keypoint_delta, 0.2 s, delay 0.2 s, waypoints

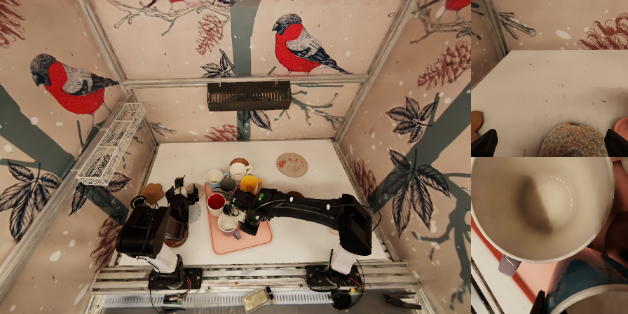R 31 785 288, -20 98 2, 36 5 93, 7. L -263 780 480, -17 26 95, 99 7 15, 93. Camera 873, -1 76 65, 100 2 0

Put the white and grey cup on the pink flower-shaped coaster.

R500474500502501509497500495 L500500500
